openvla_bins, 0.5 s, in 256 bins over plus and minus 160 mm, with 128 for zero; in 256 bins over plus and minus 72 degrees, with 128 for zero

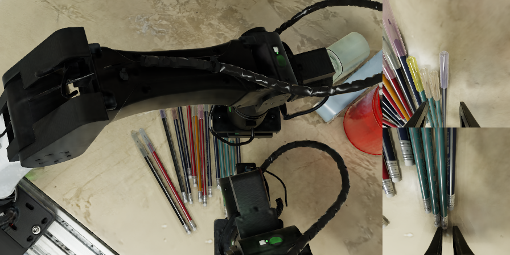R 83 179 720, -3 14 99, 100 0 3, 15. L 82 3 739, -1 32 95, 100 -1 1, 39. Camera 756, 0 -23 -97

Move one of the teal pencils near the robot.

128 125 134 128 128 128 38 128 128 128 127 128 128 107
